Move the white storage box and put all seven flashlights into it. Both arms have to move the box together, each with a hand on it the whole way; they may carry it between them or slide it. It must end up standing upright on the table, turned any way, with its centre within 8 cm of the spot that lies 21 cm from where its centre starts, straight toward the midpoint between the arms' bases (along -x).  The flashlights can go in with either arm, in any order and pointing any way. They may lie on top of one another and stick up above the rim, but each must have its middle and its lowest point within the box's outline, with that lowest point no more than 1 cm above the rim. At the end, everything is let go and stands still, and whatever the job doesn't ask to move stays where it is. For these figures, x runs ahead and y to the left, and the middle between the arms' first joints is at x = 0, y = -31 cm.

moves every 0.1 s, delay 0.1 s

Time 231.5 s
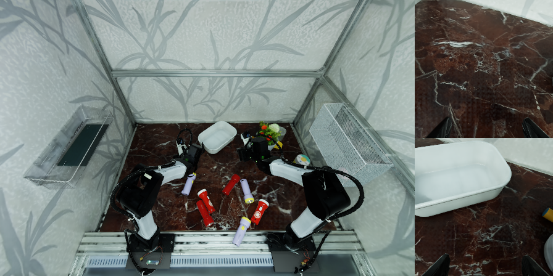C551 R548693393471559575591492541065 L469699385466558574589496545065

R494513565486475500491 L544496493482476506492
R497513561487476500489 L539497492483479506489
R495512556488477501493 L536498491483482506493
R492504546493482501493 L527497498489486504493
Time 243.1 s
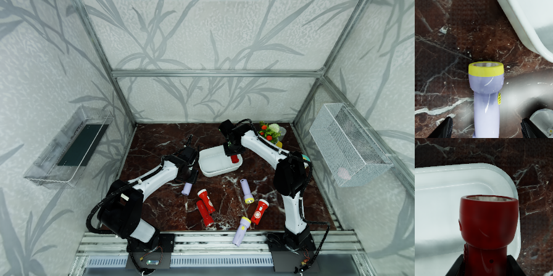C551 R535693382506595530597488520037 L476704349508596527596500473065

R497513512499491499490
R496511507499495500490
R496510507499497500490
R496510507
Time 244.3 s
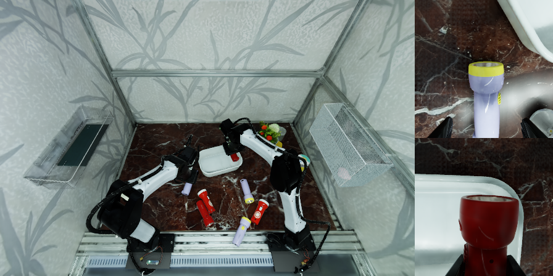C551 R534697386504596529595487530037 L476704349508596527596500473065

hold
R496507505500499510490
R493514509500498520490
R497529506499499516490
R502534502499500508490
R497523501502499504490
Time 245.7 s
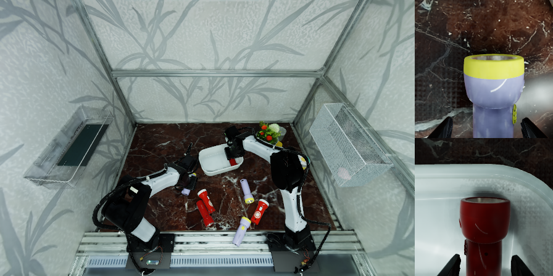C551 R535713388492596527596500528047 L474718347506596526596501474065

R505456483494499497500 L504512503501500500460
R505449462495509498500 L504507503500500500460
R504451442497518499500 L504506502500500500465
R507470417495524499500 L499481494496500502465
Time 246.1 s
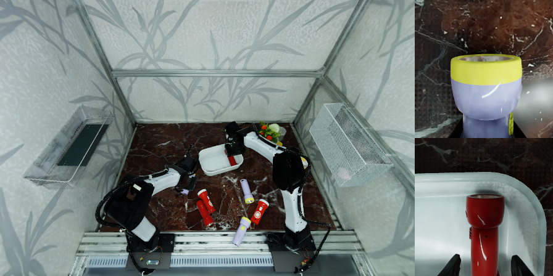C551 R535704386493596526597500526047 L474720347506596526596501474036

R507484410495527500500 L495456486492500504465
R512495410494529499506 L499433497495485507490
R517500411494531498506 L506420513500471508490
R518499412495532498506 L523440532501463509490
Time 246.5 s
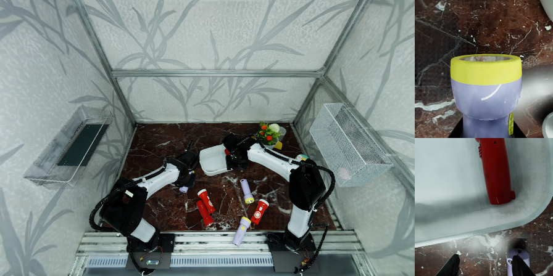C551 R535698359497597522600501506051 L475707347502597524598503479036

R518498411495532498500 L532468542499461511490
R519497413496532498505 L539500547496463512490
R520498414496533498500 L541514547496465512490
R520501414495533498505 L536514543499474507490
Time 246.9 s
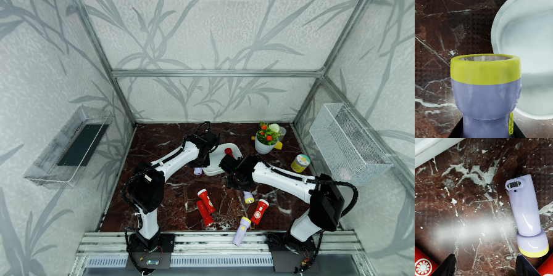C551 R535697331501598518598502482057 L490695365488596525599510511036

R520503413494534498500 L531510538502482503490
R519509417494531498505 L513505518501489503490
R519515420494529498500 L503502506500494503490
R518517439496521497500 L496503497499496504490
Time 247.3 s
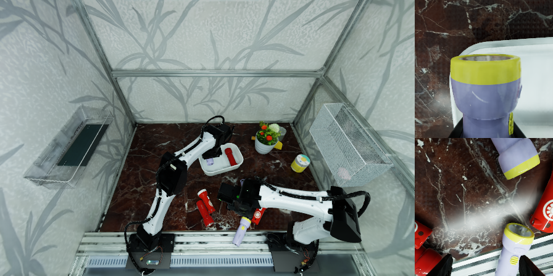C551 R535698305502599514592503461063 L501698378483596524595509528036

R517517456498513496500 L497504497499498503490
R515511478499510496500 L499503499499498503490
R514506490500507497500 L499503499
R514503496500505497500 L500504500
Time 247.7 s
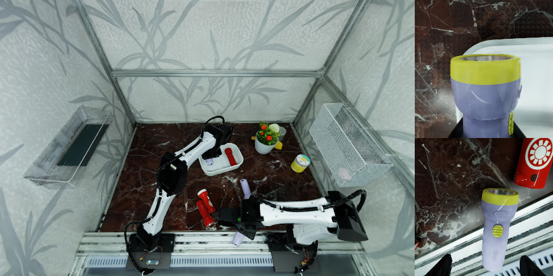C551 R536702291504599511587502452063 L500697377481595523595511530036

R515503497500503496500 L500504500
R516503497500502496500 L501503500
R516503497500502495500
R514502497500501496500
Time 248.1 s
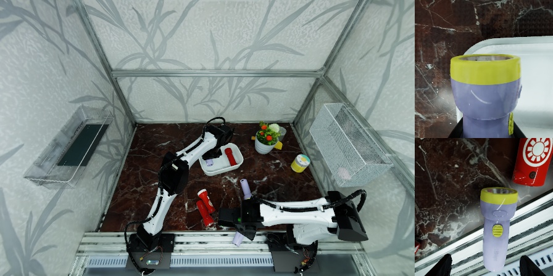C551 R536703291504599510586502449063 L500698377479595522594513531036

R510500498
R507500499
R504500500
R502500500
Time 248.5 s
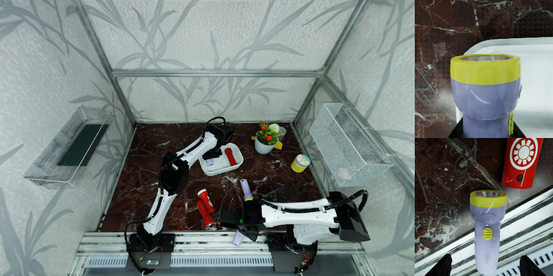C551 R539703290507599510586500448063 L500698377479595522594513531036

hold
hold
hold
hold
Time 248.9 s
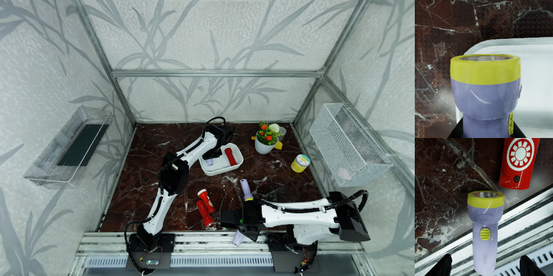C551 R539703290507599510586499448063 L500698377479595522594513531036

R491515498491499510500
R482529496481498519500
R486539498483499516500 L508516503502501499490
R486538500491499511500 L515531506503501498490
R485529498496497507500 L513543504503501498490
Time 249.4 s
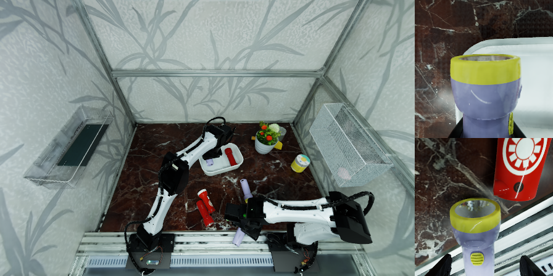C551 R542712290501600498584498445063 L501699377479595523594513531036

R489525499498497504500 L508548503
R491516499498498503460 L502541503501499499490
R494510499499498502460 L501532504
R494505500499498502460 L501525504502499499490
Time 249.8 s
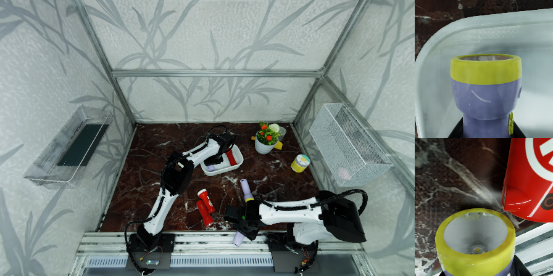C551 R541719290500600496584498446040 L503713376479595522595514529036

R495505500499498502465 L498522501
R504478498498498498465 L497516501500499501514
R513451497497497494465 L496512500500499501511
R517431513499486497490 L497508500500499501510
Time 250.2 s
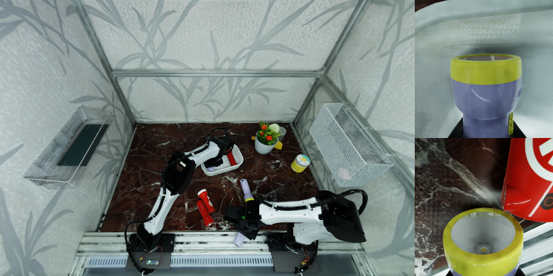C551 R542717289501600496584497446036 L503718376479595523595514530041

R517424530501474503490 L498506500
R527446551503470503490 L494479495498499501500
R534466563505467502490 L491452491497499502500
R534486571505468503490 L493438477498497500500
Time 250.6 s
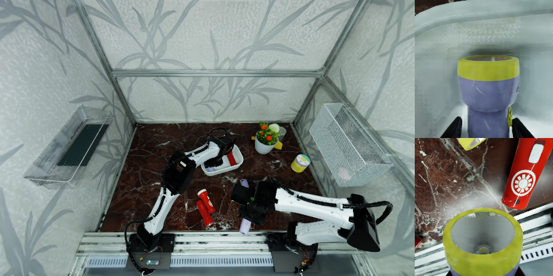C551 R545696301496600498591502458036 L502716376478595523594515530047

R528494576505468506490 L495434463501494497500
R518496582506470507490 L497448443502492494504
R509497586506471507490 L501463431504491491500
R490496587507472507490 L499482423502490491509
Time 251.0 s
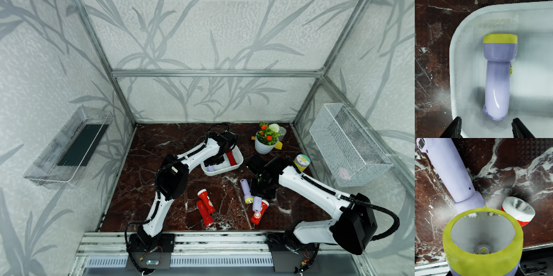C551 R559695324497600497597502475036 L503699366480595524594512533049

R475496587508474508490 L499493422502489491507
R457496577506475507490 L499499423502488491509
R447497567503475507490 L499500423501487491506
R443498561502476506490 L499504424501487490509
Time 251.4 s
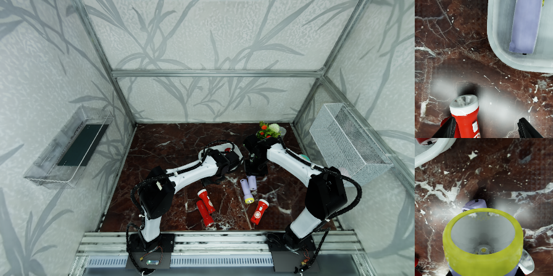C551 R553696349494600498600506496036 L502697340481595525592508538060

R442499556501476505490 L499508425501487490507
R444500553500478505490 L497515426500488491509
R447500552499479504490 L497520429500489492506
R456499550503485505490 L494519444499492495505
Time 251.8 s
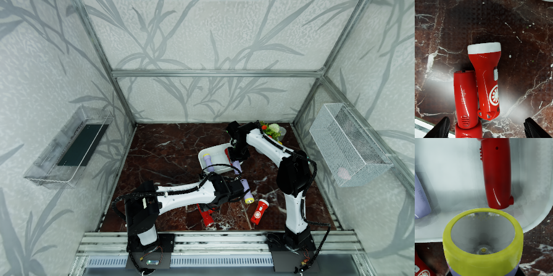C551 R534696370491600499598509517036 L502699315485595527590502543071

R464498546505490506490 L492515459499495498500
R480499525503494504490 L494508478498496498500
R490499510501496503490 L494503489498496498500
R497502498498497501490 L494501495498497498500
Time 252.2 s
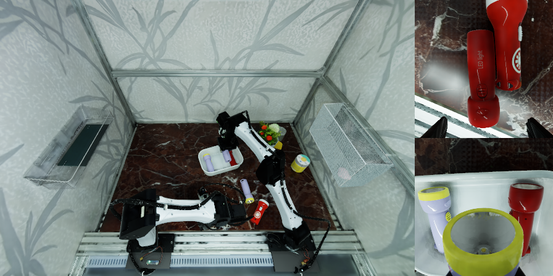C551 R524695385487599505596511526036 L501704303485595527590501544074

R497502499498497502490 L493501495498498499500
R495501502500497503490 L493501496498498499500
R494501505501497503490 L493501496497498499500
R494503505501498503490 L494500496
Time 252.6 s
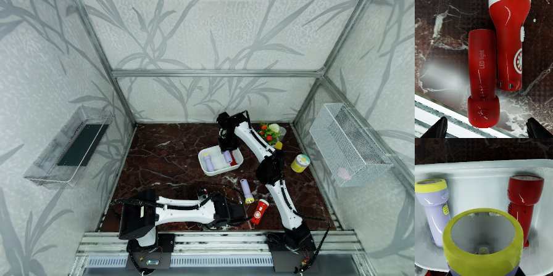C551 R524695383488599502596511527036 L501704303486595527589500546074

R495503505501499503490 L497500497
R497502503 L498501498
R498502502
R500502501
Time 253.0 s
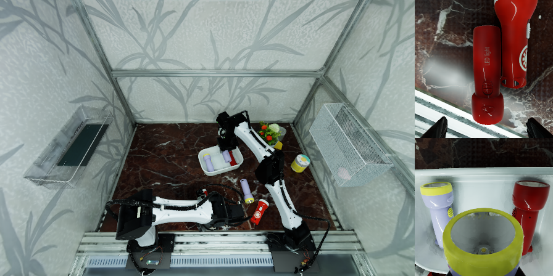C551 R523695384486599503595513529036 L500704301487596525589500546074

hold
hold
hold
hold
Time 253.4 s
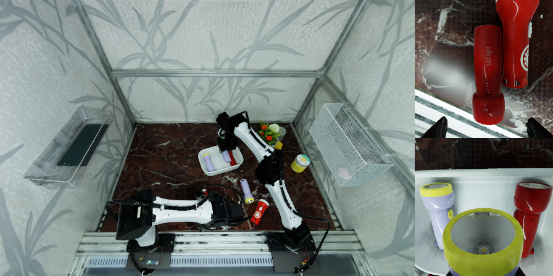C551 R523696384485599502595513529036 L500704301486596525588501547074

R501498500
R501498500
R501498500
R500497500
R500496500
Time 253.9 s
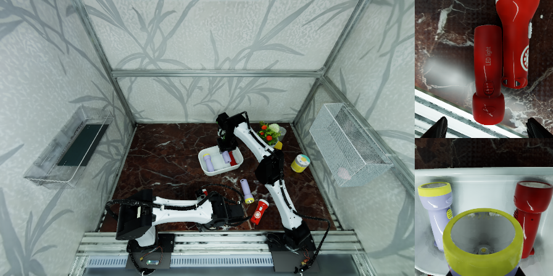C551 R523697384486599502595513529036 L500704301486596525588501547074

R500496500
R488510512500498511490 L506517501501499499500
R475524523500496522490 L513534501502498497500
R479534521501497519490 L511543501502499498500
R489537517503499512490 L509543501
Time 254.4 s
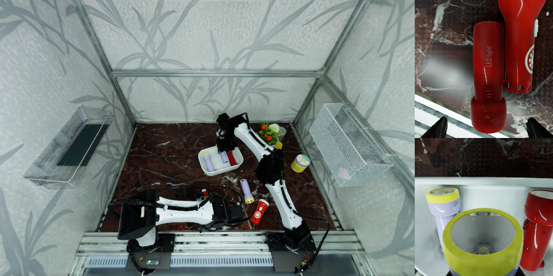C551 R520701386477597500593522529036 L500709301486596524588501548074

R494533509503499506490 L507531501502501498500
R494520507505499505490 L506523502502501498500
R492508508506498505490 L505515502502501499460
R494505506505499504490 L502510501501501501460
